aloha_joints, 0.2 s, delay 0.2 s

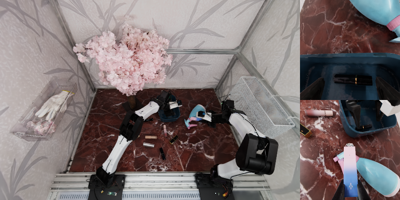R joints -14 88 60 -44 -38 -91, 335 -282 135, 38 54 -75, 92 -22 31, 19. L joints -36 146 123 -27 19 44, 475 -120 58, 29 -62 -72, -95 -14 -26, 83. Camera -107 69 889, 63 -1 -78, -1 -100 1
[-0.634, 2.540, 2.138, -0.467, 0.334, 0.760, 0.89, -0.237, 1.538, 1.052, -0.776, -0.660, -1.585, 0.20]

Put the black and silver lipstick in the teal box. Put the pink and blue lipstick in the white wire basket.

[-0.686, 2.047, 1.713, -0.536, 0.224, 0.443, 0.52, -0.183, 1.320, 1.381, -0.902, -0.354, -1.427, 0.00]
